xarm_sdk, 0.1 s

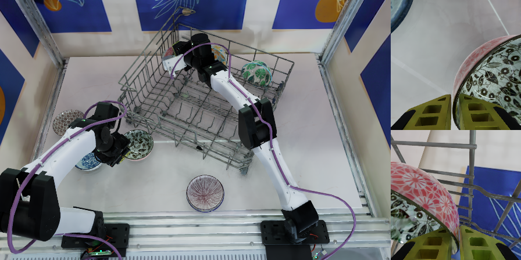R 653 64 164, 75 59 -29, 19 22 96, 5. L 243 235 82, 18 -15 -97, 72 -65 23, 5. Camera -179 -4 938, 52 0 -86, -2 -100 -1
right.set_servo_cartesian([653.0, 64.3, 164.2, 106.8, 2.9, 129.3])
right.set_gripper_position(48)
left.set_servo_cartesian([243.1, 234.5, 81.8, 166.5, -0.5, 47.9])
left.set_gripper_position(43)

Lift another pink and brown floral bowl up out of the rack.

right.set_servo_cartesian([652.1, 64.8, 161.1, 107.6, 2.7, 129.4])
right.set_gripper_position(0)
left.set_servo_cartesian([246.4, 228.5, 92.5, 164.0, -0.1, 47.4])
left.set_gripper_position(0)
